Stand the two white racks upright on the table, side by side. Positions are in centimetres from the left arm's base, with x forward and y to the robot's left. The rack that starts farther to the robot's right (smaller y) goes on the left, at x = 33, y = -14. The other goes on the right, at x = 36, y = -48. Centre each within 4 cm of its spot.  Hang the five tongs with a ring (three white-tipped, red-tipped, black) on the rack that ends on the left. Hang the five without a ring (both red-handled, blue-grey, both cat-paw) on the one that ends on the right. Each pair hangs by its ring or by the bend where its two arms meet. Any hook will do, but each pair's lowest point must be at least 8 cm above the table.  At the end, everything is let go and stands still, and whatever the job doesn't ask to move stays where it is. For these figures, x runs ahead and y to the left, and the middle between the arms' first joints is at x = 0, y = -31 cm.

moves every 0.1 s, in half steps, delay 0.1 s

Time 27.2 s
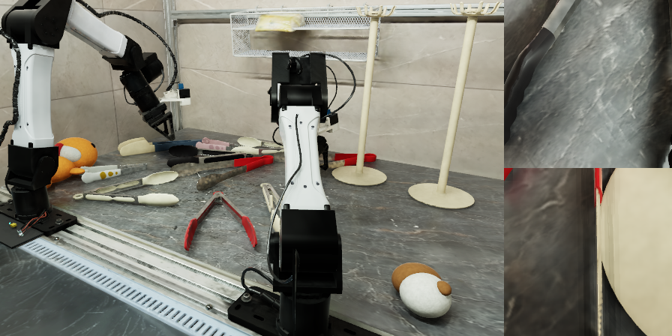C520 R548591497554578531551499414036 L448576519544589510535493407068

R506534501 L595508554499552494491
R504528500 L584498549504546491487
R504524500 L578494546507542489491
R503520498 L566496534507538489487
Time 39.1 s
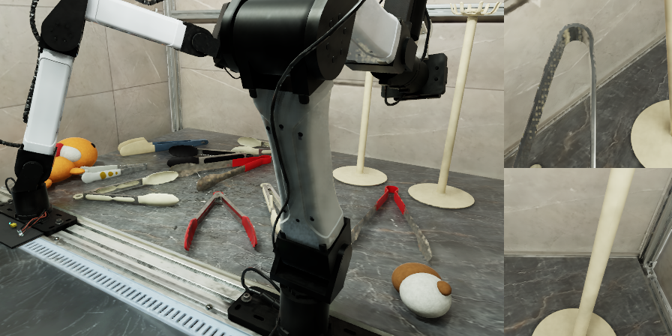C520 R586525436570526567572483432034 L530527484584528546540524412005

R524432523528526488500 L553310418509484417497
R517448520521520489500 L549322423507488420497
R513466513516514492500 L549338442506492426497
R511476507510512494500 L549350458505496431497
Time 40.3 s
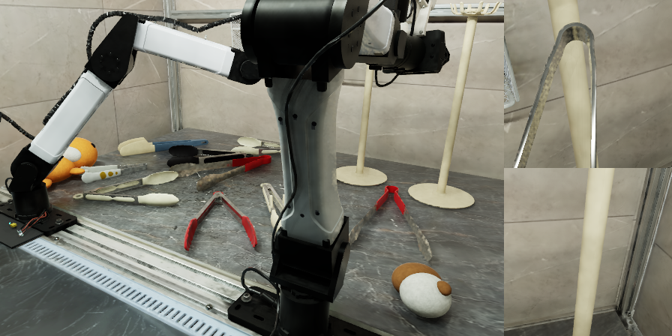C520 R589516439578512561562488422034 L556518475584495554554512417005

L488396489505510471497
L486394490505510471497
L486394490505510471497
L486394490505510471497
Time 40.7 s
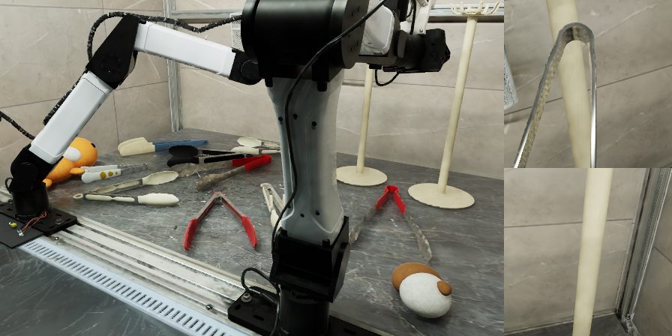C520 R589515440579512561562488422034 L556517475584495553554511416005

L486402492506508472497
L485422495505506478497
L486444497503504486497
L486460497502502492497
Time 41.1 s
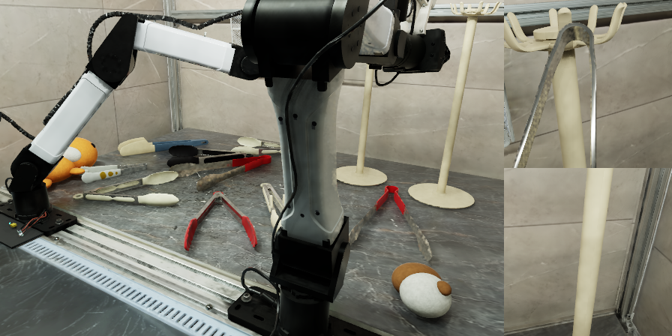C520 R589515440579512561562488422034 L556510475585486550551508415005

L486466497
L489470497
L493482500
hold
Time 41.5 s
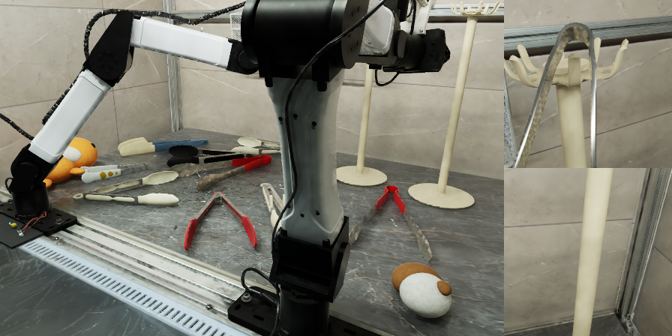C520 R589515440579512561562488422034 L554503474585482549551506414005

L503512501
L504516502
L504514502
L504514502
L503514501
L503514501
L503514501
L504514502
L503514501
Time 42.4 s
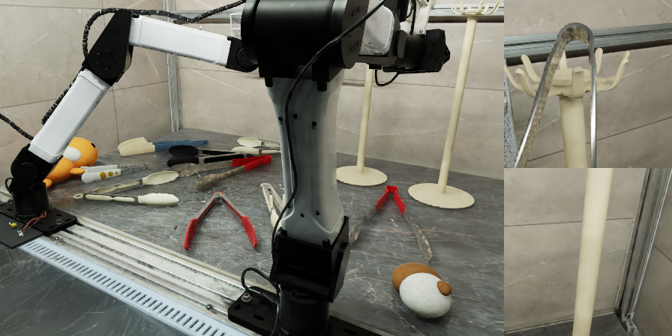C520 R589515440579512561562488422034 L554503474585482549551506414005

L503512501
L503510501
L503510501
L503510501
L503508501
L503508501
L509512504500500504497
L515512505500500507497
L522508510
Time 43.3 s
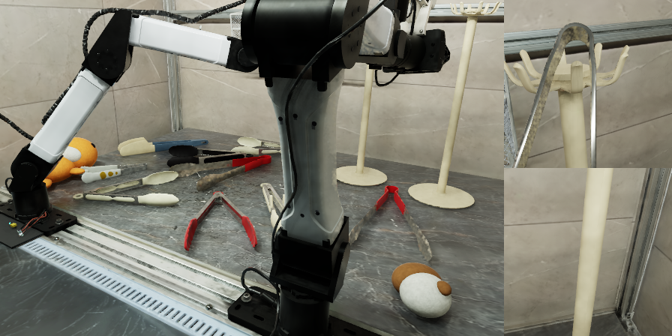C520 R589515440579512561562488422034 L555504474585484550551507414005

L527504514
L529504517
L528508518
L522510512501500502497
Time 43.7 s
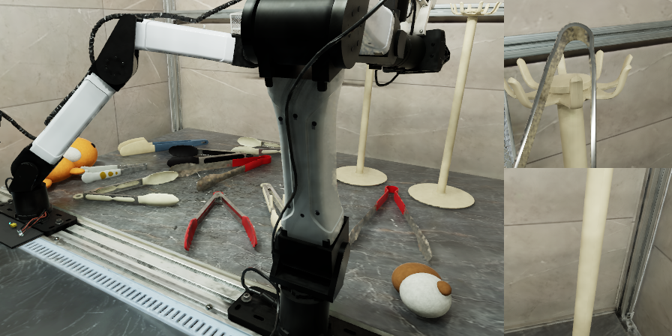C520 R589515440579512561562488422034 L558502476585484550552507415005

L517510508
L514514503
L514514503
L513516506
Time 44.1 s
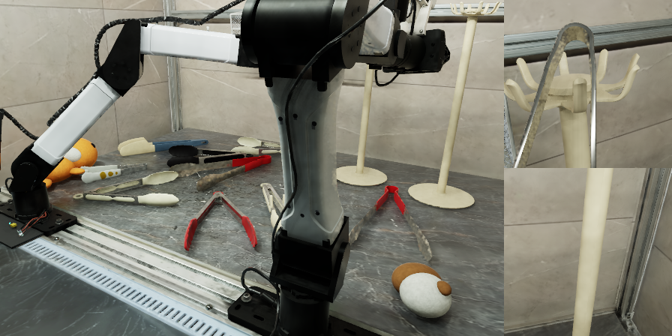C520 R589515440579512561562488422034 L559503477585484551552507415005

L513518506
L513518506
L512516504
L511510503
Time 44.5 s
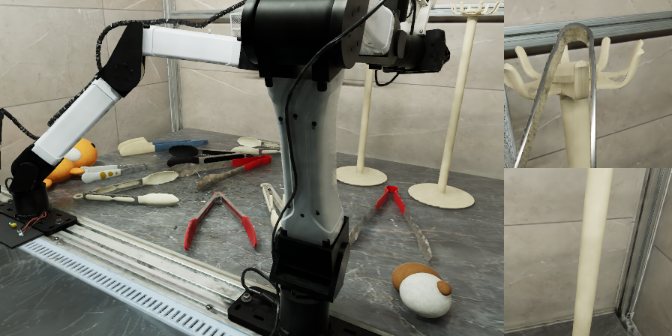C520 R589515440579512561562488422034 L559506478585485551553508415005

L510506501
L510504501
L509502499
L509502499
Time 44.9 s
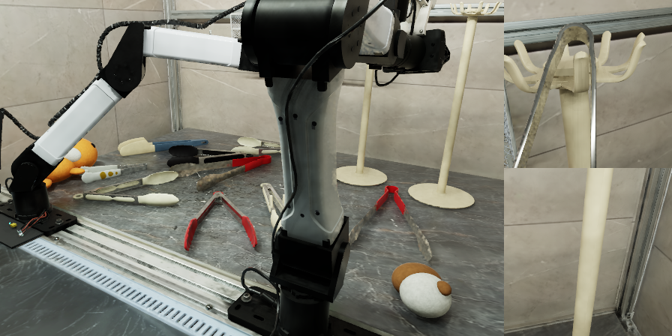C520 R589515440579512561562488422034 L560506478585485551553508415005

L506500499
L503496501
L500490500
L497490499
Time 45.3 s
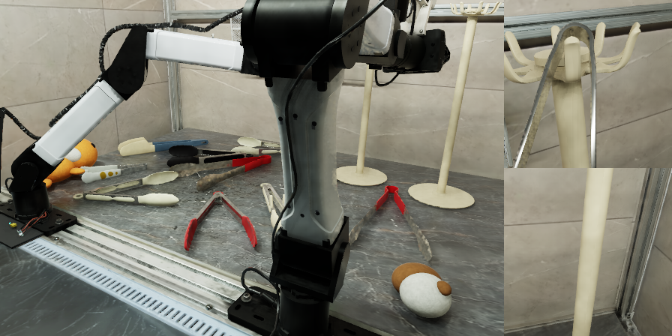C520 R589515440579512561562488422034 L561507479585485550552508415005

L499494498
hold
hold
hold
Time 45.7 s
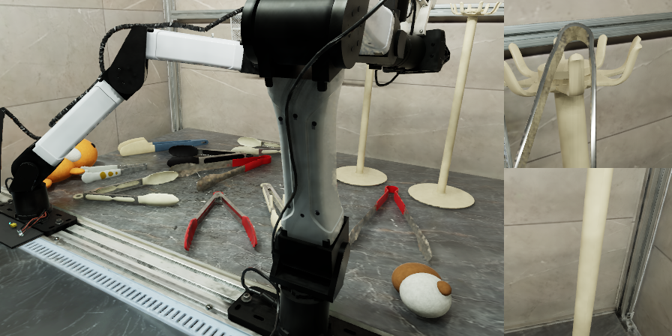C520 R589515440579512561562488422034 L561506479585483550552507415005

hold
L502506499
L502508499500500500497
L503512498
L503512501501498497497
L500514504501496497497
L504526507502486492497
L506536510505474485497
